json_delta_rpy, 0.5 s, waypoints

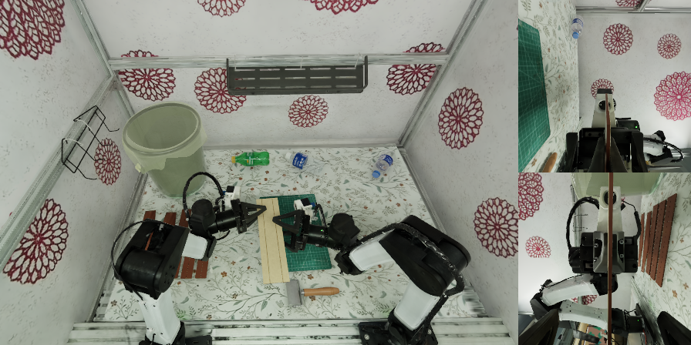R 268 2 171, 26 97 1, 0 1 -100, 93. L 336 42 171, 25 -97 1, -1 0 100, 2. Camera -104 68 878, 64 -3 -77, -7 -100 -2

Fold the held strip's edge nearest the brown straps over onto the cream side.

{"right": {"position": {"x": -0.1, "y": -0.3, "z": -0.9}, "rotation": {"roll": -0.5, "pitch": 0.0, "yaw": 0.1}, "grip": 0.35}, "left": {"rotation": {"roll": 0.1, "pitch": 0.0, "yaw": 0.0}, "grip": 0.00}}
